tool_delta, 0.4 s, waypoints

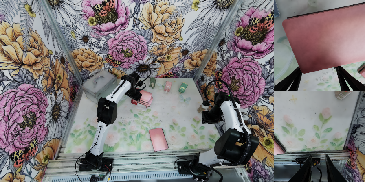R 470 734 359, 0 100 0, 100 0 -2, 33. L -2 782 586, 19 97 14, 80 -7 -60, 80. Camera 885, 2 76 64, 100 -2 0

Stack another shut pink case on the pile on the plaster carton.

R500500500500500500499 L499499500500499500513
